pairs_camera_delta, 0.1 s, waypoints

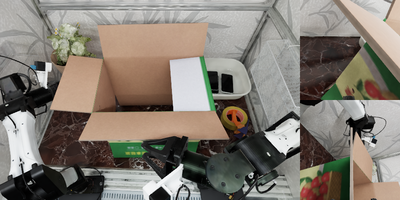R -6 122 430, -90 -19 39, -4 -86 -50, 37. L -307 -64 702, 65 -46 61, 73 16 -66, 0. Camera 878, -3 -56 -83

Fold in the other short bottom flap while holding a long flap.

R: position x=+0 y=+0 z=+0 rotation rx=+0.4 ry=+0.4 rz=-0.3 grip=+1 | L: position x=+9 y=-7 z=-5 rotation rx=-0.1 ry=+5.3 rz=-1.0 grip=+1
